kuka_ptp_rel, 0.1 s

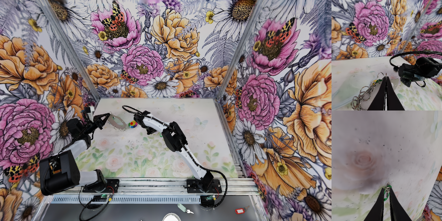R joints 47 143 125 -76 30 27, 376 -17 37, 33 -39 -86, 28 -83 48, 12. L joints 23 76 31 44 62 -21, 351 289 242, 77 -64 -1, -59 -72 37, 2. Camera -149 -83 875, 65 1 -76, 0 -100 0

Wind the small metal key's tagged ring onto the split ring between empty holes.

R: PTP_REL {A1 0.01, A2 0.08, A3 0.02, A4 -0.02, A5 0.15, A6 0.12}
R: GRIP(12.0)
L: GRIP(0.0)
